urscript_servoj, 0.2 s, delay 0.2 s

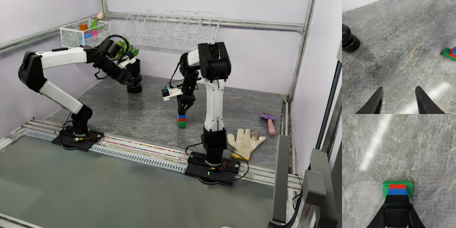R joints 34 98 72 -63 -14 -86, 231 -97 85, -12 21 -97, 87 49 0, 31. L joints -29 49 46 -41 -1 0, 236 171 190, 61 -35 -71, -50 -87 0, 50. Camera -901 -447 735, 82 29 -49, 33 -94 0
servoj([0.5984, 1.7156, 1.2558, -1.1020, -0.2440, -1.4935]) # right
rq_move(171) # right
servoj([-0.5148, 0.8573, 0.7963, -0.7179, -0.0212, 0.0087]) # left
rq_move(119) # left

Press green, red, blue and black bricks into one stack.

servoj([0.5978, 1.7218, 1.2261, -1.0582, -0.2436, -1.4902]) # right
rq_move(218) # right
rq_move(118) # left
